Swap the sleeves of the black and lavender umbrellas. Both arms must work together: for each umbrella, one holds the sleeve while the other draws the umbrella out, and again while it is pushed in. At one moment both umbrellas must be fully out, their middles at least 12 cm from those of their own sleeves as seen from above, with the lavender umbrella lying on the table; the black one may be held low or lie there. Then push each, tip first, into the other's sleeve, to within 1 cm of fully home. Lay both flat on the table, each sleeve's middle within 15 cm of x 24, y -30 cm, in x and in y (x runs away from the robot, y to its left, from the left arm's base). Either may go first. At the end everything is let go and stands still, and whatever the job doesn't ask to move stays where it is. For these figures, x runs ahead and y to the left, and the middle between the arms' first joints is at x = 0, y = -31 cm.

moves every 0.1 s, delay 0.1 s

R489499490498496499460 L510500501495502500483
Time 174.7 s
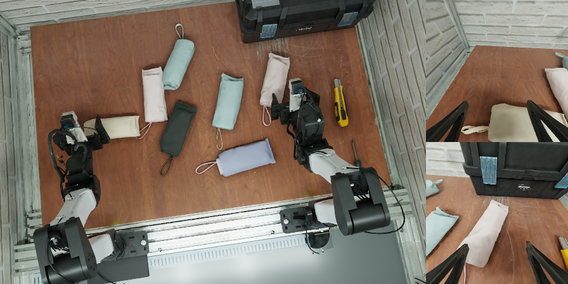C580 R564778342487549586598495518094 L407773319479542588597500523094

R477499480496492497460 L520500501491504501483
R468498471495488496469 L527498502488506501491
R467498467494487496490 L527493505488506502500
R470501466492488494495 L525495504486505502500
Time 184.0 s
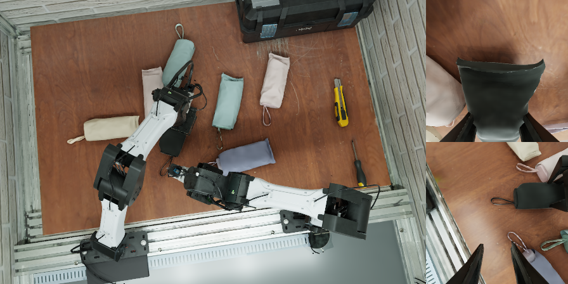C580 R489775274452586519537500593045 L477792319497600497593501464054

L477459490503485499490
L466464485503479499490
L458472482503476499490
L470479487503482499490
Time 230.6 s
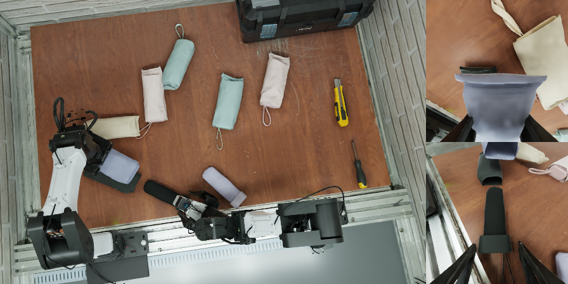C580 R483792258431562537547499588069 L421781292500600499546501589053

R499506497
R499506496499497499500
R500507496499497499500
R500506497
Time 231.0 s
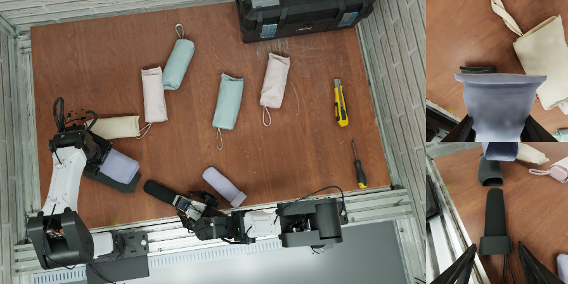C580 R483793257430562536545499589069 L421781292500600499546501589053

R501505498
R500502499
hold
hold
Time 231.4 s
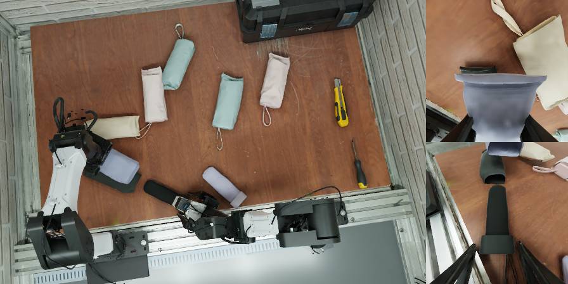C580 R483794257430563535544500590069 L421781292500600499546501589053

hold
hold
R501500500500501499471
R501500500500501499471
R500500500500501500484
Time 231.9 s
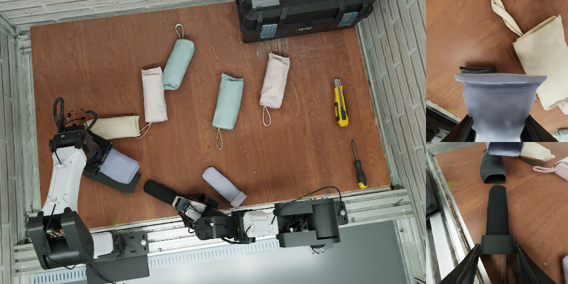C580 R483794257430563535544499590052 L421781292500600499546501589053

R500500500500500499489
R500500500500500499489
R500500500500500500489
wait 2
R500496500
R500492500
R500482501
R500471501
R499460509502499502490
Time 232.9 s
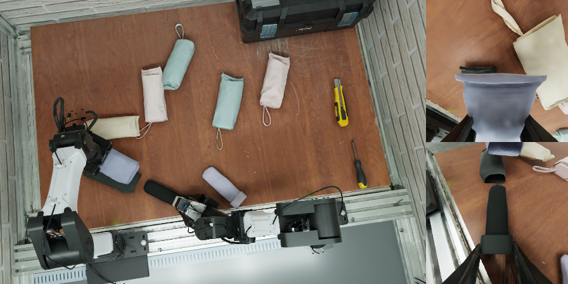C580 R485792257433566535544497590052 L421781291500600499546501589053

R494449517503499506490
R488454516503499508490
R485462510502499509490
R485472501502498508490
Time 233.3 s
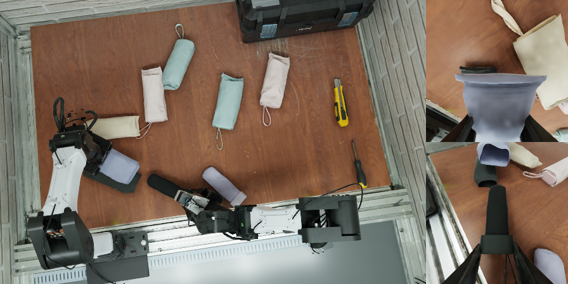C580 R486786262434566537545495589052 L421781291500600499546501589053

R487477498501498508490
R486476499501499509490
R485474499501499510490
R485474499500499511490
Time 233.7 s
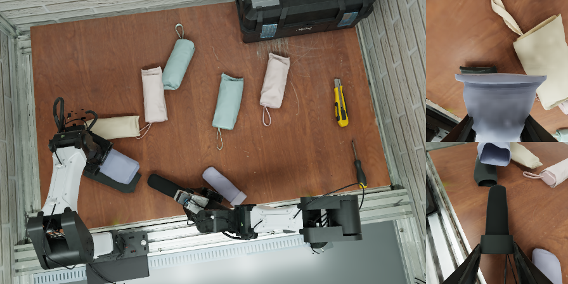C580 R486785261434566536543494590052 L421781291500600499546501589053

R486477500500499510490
R489484500500500507490
R494493500500500504490
hold
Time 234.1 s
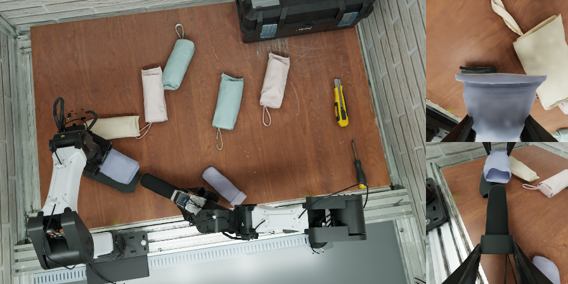C580 R482780261429560536543498590052 L421781291500600499546501589053

R501502500
R502503500
R503504500
R503504500
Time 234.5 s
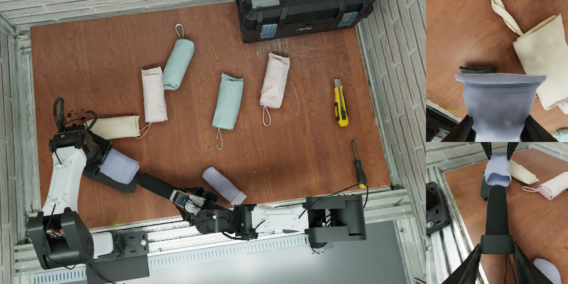C580 R482779261428560536543498590052 L421781291500600499546501589053

R503504500
R503504500
R503504500
R503504500
R503504501
R502503501
R501502500
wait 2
L502500498
L505500496
L506500494
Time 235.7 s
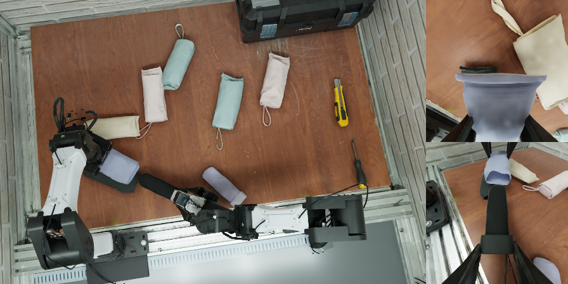C580 R482780261428560536543498590052 L421781291500600499546501589053

L505500496
L506499497
L507499497
L509499495
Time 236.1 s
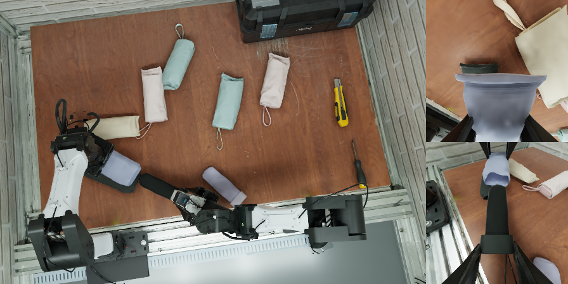C580 R482780261428560536543498590052 L423781290500600499547501588053

L507499496
L507500496
L507500496
L508500495
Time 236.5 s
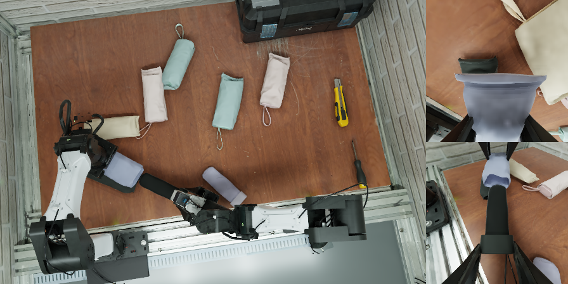C580 R482780261428560536543498590052 L425781289500600499547501588053

L506499497
L506499497
L507500496
L506500496
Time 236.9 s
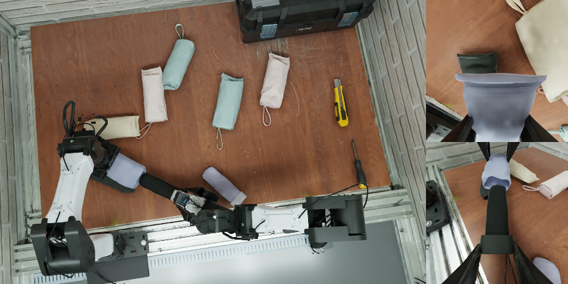C580 R482780261428560536543498590052 L427781288500600499547501588053

R500499501501500501490 L504500497
R499496501502500502490 L502499499
R498495501504500506490 L503500498
R497495502505500509490 L504500497
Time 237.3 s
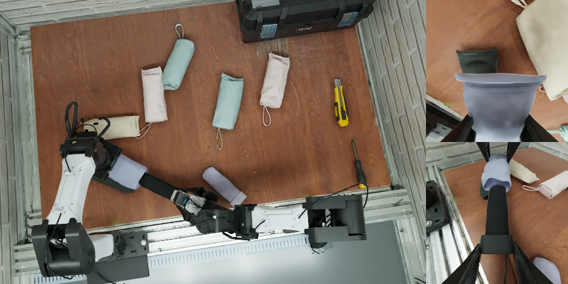C580 R482780262427558536543498590052 L428781287500600499546501589053

R495495504504501508490 L505500496499499499490
R492494504502500507490 L507500495
R491491503501500506490 L506500496
R490491503500500506490 L507500495
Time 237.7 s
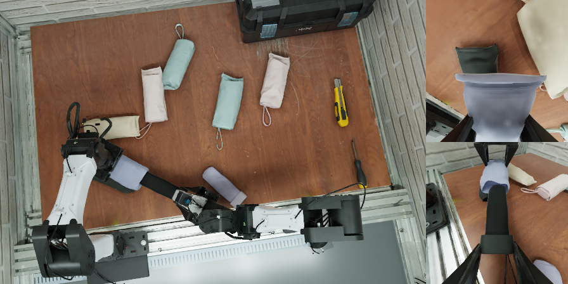C580 R482780262425555537544498590052 L429781287501600498547501589053

R490492502499500504490 L507500494499499499490
R489492503499500504490 L507501494
R487491504498500504490 L507501494
R485490504498499505490 L508500493498499499490
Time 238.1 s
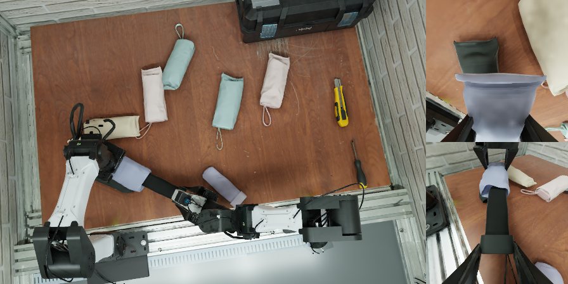C580 R481780262425555538544498590052 L431781286501600498546501589053

R485489504497499505490 L508500493
R486489503498500505490 L507500493
R488489502498500505490 L506501493
R489489502499500504490 L506501493
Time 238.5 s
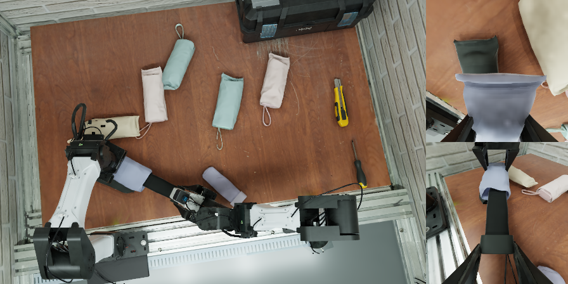C580 R480780263425555537544500590052 L431781286500600499546501589053

R490489502499500504490 L505501493
R490489502499500504490 L505500494
R491490502499500504490 L504500494
R493491502499500504490 L503501495
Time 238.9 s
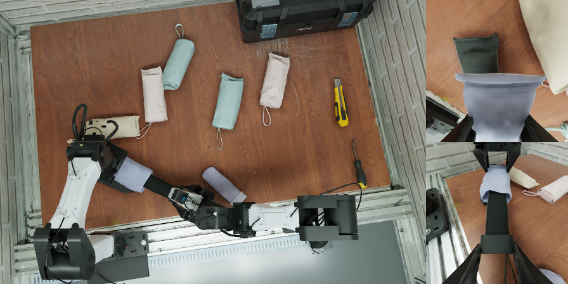C580 R478780263425555536543501590052 L432781285501600498546501589053

R495492502500500503490 L502501495
R495492501500501503490 L502501496
R496493501501501503490 L502501497
R496493502501501503490 L501501497
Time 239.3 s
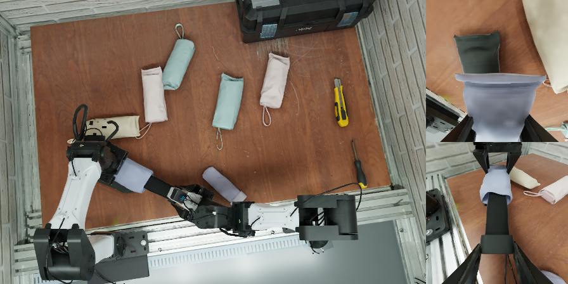C580 R478779263424555535543501590052 L432781285501600498545502589053

R497493502501501503490 L501501498
R497493502501501503490 L500501498
R497494502501501503490
R497494502501501503490
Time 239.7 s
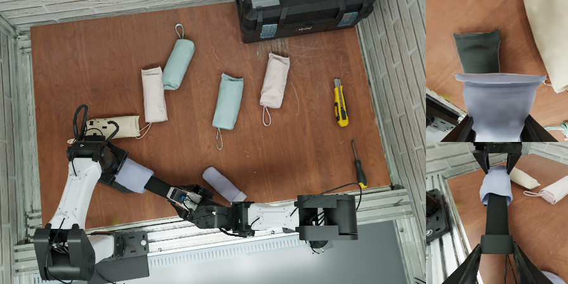C580 R478779263424555535543502590052 L433781284502600497545502589053

R497494502501501503490
R498494502501501503490
R495493503500501504490 L503501497
R491491505499501504490 L506501494498501499490
R491491505499501504490 L506501494
R488489506499501505490 L508501492
R486488508498502506490 L512501490497501497490
R485486509498502507490 L514501489497501497490
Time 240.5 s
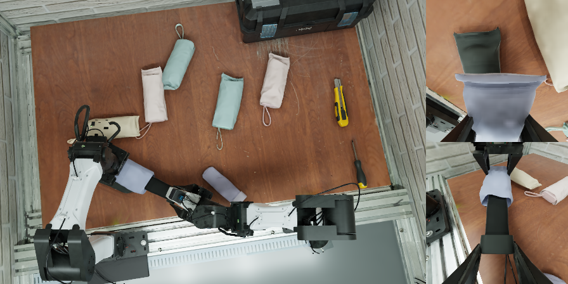C580 R476780263424555534542502591052 L433781284500600498546502589053

R484485510499502507490 L516501488496500495490
R484483510499502507490 L517501486495500494490
R484482511499503508490 L518501485495500493490
R483479512500503509490 L521501483494501492490
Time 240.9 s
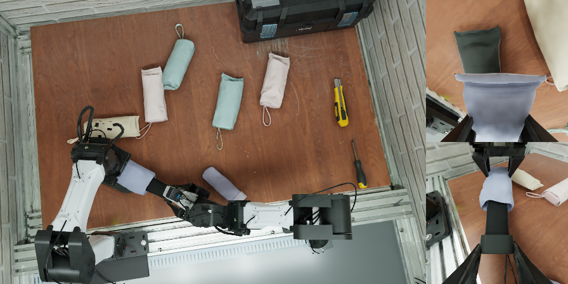C580 R474780264424555534542503591052 L434781283498600498546502589053

R482476512500503510490 L523501481493501491490
R481474512500503511490 L523501480492500490490
R480472513500503512490 L524501479491500489490
R479472513501504512490 L525501478491500488490
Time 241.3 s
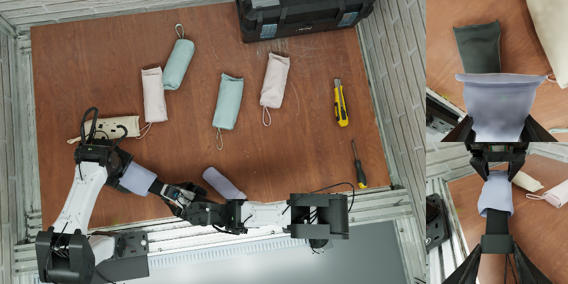C580 R473779265423555534543504590052 L436781282498600498547503588053

R481472512501503512490 L524501478491501488490
R480471513501503512490 L525501477491501489490
R480470514501503512490 L526500477491501488490
R480470514501503511490 L525500478491501489490
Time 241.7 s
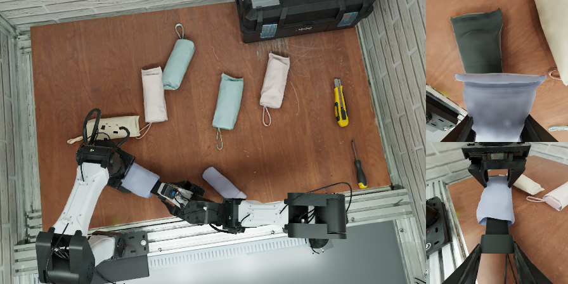C580 R471778265423554534543505590052 L437781281500600497546503589053

R478469515500504511490 L526500477491501489490
R477468516500504511490 L528500477490502488490
R476469516500503510490 L529501476490502488490
R476469516500503510490 L529501476491502488490
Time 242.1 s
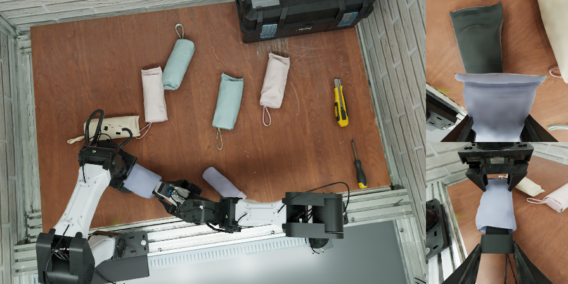C580 R468778266424555534544505590052 L439781280500600497545503589053

R477469516500503509490 L529501477491502489490
R477469516500503509490 L528500477491503489490
R479470515500502509490 L526500478491503489490
R478471515501502510490 L527500478491503489490
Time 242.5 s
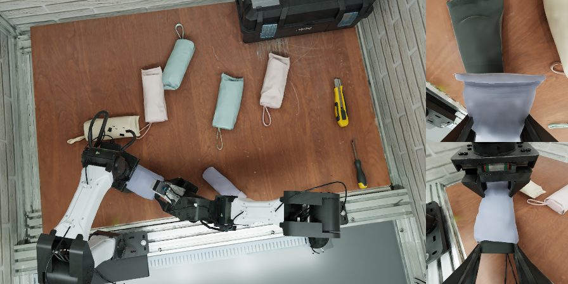C580 R466777267425556534544505589052 L440781280500600497545502589053

R479471515501502511490 L527500478491503489490
R480471514501502511490 L527500477491504488490
R483474512501501510490 L526500479492504488490
R485477511501501508490 L524500481492504489490
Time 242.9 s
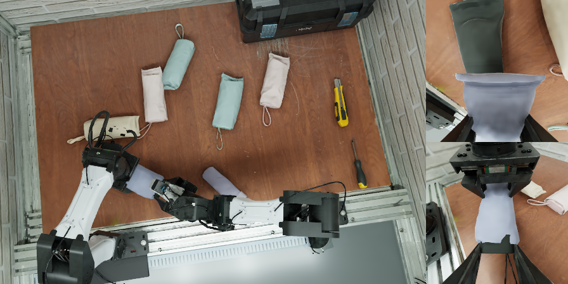C580 R466777267425557534545505589052 L440781280499600498544502590053

R488480510501501507490 L522500483493504490490
R490484509500501505490 L520499485494503491490
R492487507500500504490 L518499487494503492490
R495490506500500503490 L516499489495503493490
R495491506 L516499490496503493490
R497494505499500501490 L514499492496503494490
R500497504499499499490 L512499494497503495490
R502499503 L510498495498503496490
R503502502499499497490 L509498497499502496490
R505504501499498496490 L507498498499502497490
R507506500498498495490 L506498500500502498490
R509509499498498494490 L504498501
R510510499498498493490 L503498502501502499490
R509510499498498493490 L504498502
R509510499498498493490 L504498502
R509510499498498493490 L504498502
R510510499498498493490 L504498502
R509510499498498493490 L503498502
R509510499498498493490 L504498502
R510510499498498493490 L504498502
R510510499498498493490 L504498502
R509510499498498493519 L504498502
R509510499498498493519 L503498502
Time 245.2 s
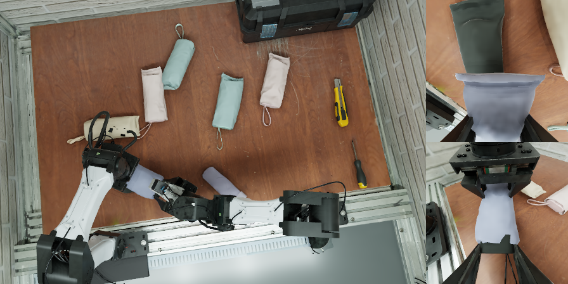C580 R465776268424556534545506589062 L440781280498600498544502590053

R510510499498498493514 L503498501
R515518496498498491500 L502497503
R520529491498496487500 L499497508503500500490
R520533490498496485500 L498497510504499501490
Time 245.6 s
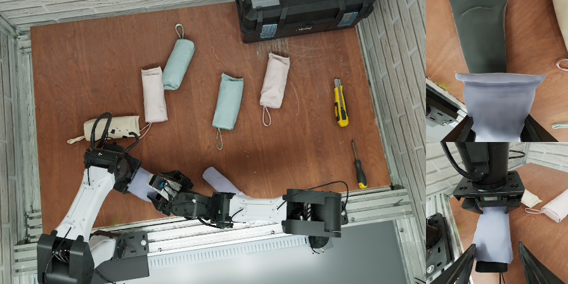C580 R463772270422552535545508589070 L442781278500600495546504588053

R525530487498496486500 L498497510504499501490
R529526486498497487500 L498497510504499501490
R537514485499498487500 L499497509504499500490
R540503482499499488500 L499497506
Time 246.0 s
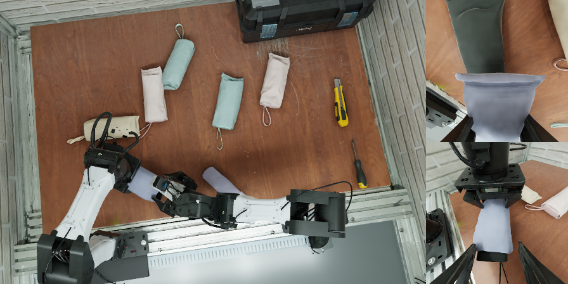C580 R470773267424556533544507590070 L442781279500600497546503589053

R531497485499499491500 L499498506
R536502490499503492500 L499498505
R544516493499506491500 L499498504
R554527492500508489500 L499499502
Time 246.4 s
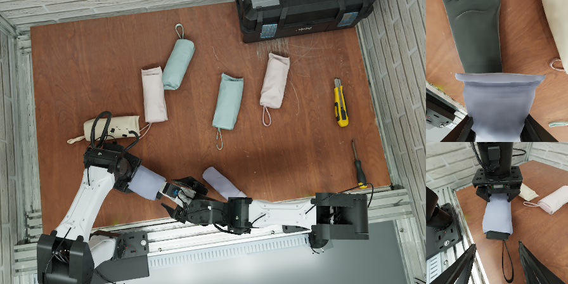C580 R477768264423556532543507590070 L442781280501600498546501589053

R555525492500509490500
R553520495500509492500
R553519497500510493500
R540518500500509493500
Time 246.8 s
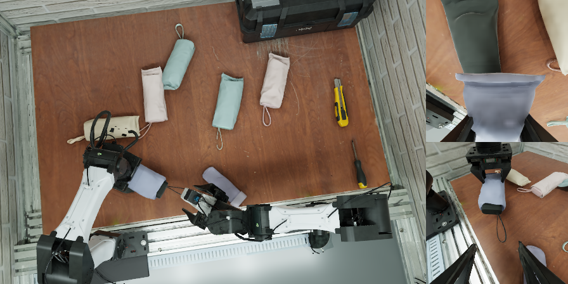C580 R493772260427558536548506588070 L442781280501600499546500589053

R540519500501509493500 L513500499499505501490
R543520500501509493500 L527501498499510501490
R553522498501509492500 L538501498499515500490
R541518501501508492500 L529503497498510500490
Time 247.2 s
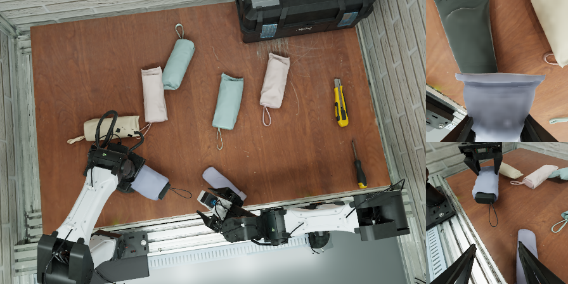C580 R504774257429558539552506585070 L449780280500600501557499582053

R542518502502509492500 L527504497498509500490
R546521502502510491500 L531504497498510500490
R556524500503510491500 L540504497498513500490
R544520504503510491500 L530504498498509500490
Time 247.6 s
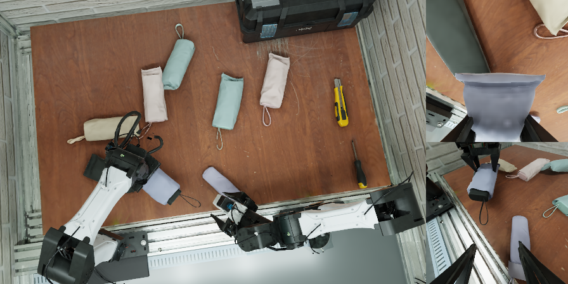C580 R512775255430559541554507584070 L458780280500600501566500575053

R546520507504511491500 L528506498498508500490
R550520508505512491500 L529507497498509500490
R558520505505511491500 L537508496498513500490
R547517510505511492500 L530520497498510500490
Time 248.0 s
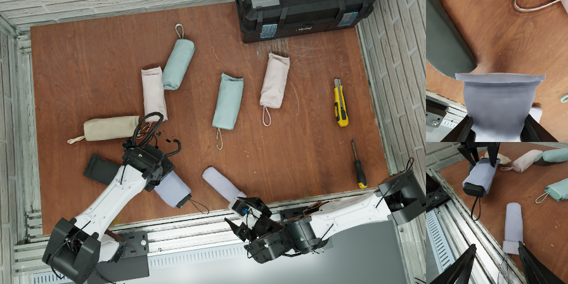C580 R522778251432561542557508581070 L467781279500600500575500566053

R534514517507511492500 L518529498498504500490
R524511521508509493500 L508532498
R518508518508506493500 L499530500
R515507515508505494500 L495525503
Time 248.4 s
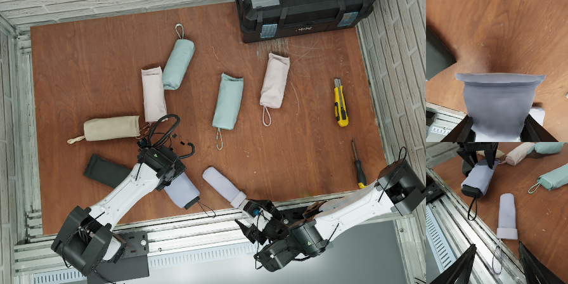C580 R528780252436562546562507578070 L471788280500600501578499563053

R513506513507504494500 L493521504
R511505511506503495500 L492519503
R509504508505501495500 L493518500497501501490
R506503505504500496500 L494516497496502501490
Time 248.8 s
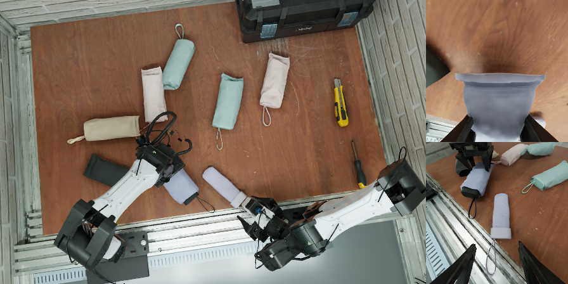C580 R530780255439562550565502576070 L470790284501600502577498564053

R503502502502500498500 L494516496496502501490
L494516496496501502490
L493517496496501502490
L493517495496501502490
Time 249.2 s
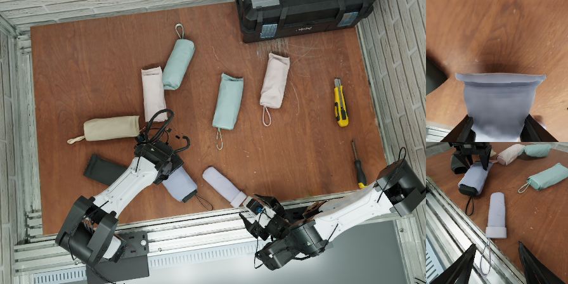C580 R531781255441562551565500576070 L469792286501600503577498563053

L494515494496501502490
L495513493496500502490
L496512492496500502490
L496512491495500502490
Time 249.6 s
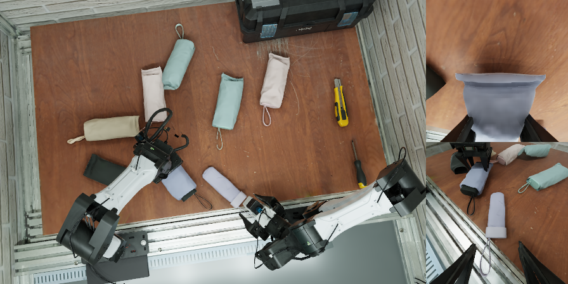C580 R531781255441562551565500576070 L468793286501600503578497563053

L496512491495500502490
L496511491495500502490
L496509492496500501490
L498505494
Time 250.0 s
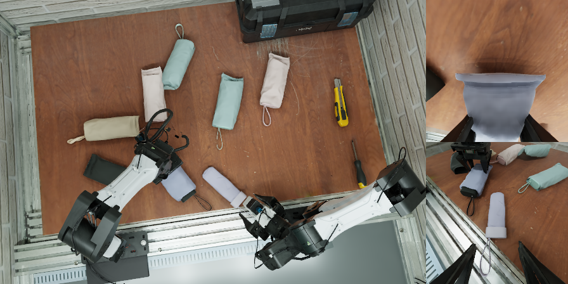C580 R531781255441562551565500576070 L467795284499600500577501563053

L500502497
hold
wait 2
R485501499500502500495 L500500500500500500506
R470503499500504500495
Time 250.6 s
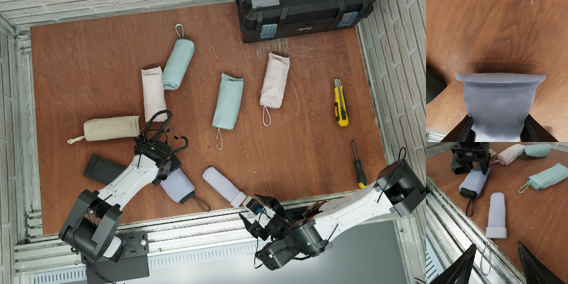C580 R530782256442562553566498575066 L467795284499600499577501563053

R466502498500504500492
R455496494497503503492
R447492490495503506492
R451493491496502506492
